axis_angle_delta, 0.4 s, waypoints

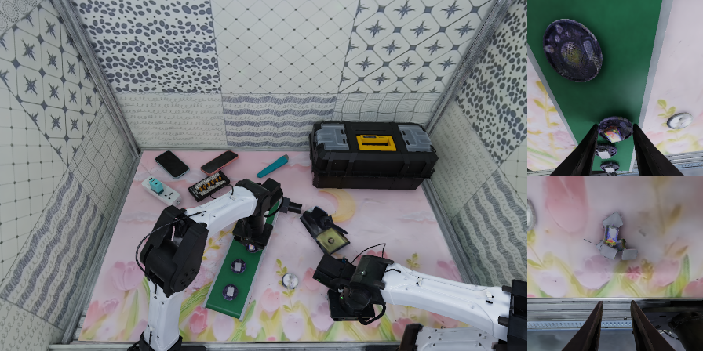R 100 -151 66, -1 0 -100, 0 -100 0, 34. L 298 88 62, -4 3 -100, -34 -94 -2, 43. Camera -111 59 887, 64 0 -77, 0 -100 0

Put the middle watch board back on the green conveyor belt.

right position: -0.1 0.1 0.0; rotation: 0.20 -0.54 0.82 0.5; gripper: 3.4
left position: 0.6 0.0 0.0; rotation: -0.58 -0.73 -0.37 2.5; gripper: 3.2
